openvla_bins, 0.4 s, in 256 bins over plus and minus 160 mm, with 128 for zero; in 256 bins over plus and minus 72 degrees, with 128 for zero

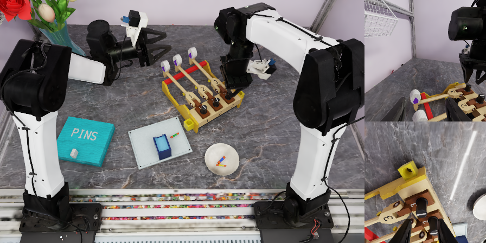R 148 -100 756, 0 53 85, 15 84 -52, 33. L -54 -239 745, 96 -25 13, 28 82 -49, 50. Camera 709, 1 -51 -86

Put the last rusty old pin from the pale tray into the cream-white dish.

107 135 119 129 98 84 90 128 128 128 128 128 128 141
